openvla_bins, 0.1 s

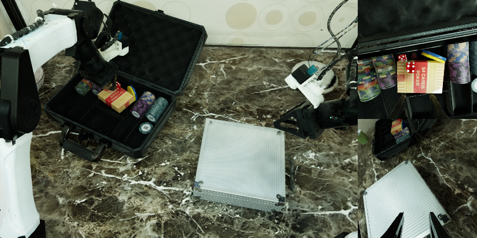R 242 6 723, -70 14 70, 63 -35 69, 36. L -199 -98 859, 17 42 89, 79 48 -38, 34. Camera 719, 0 -61 -79

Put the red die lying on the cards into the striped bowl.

136 131 125 134 127 108 96 128 128 128 128 128 128 91
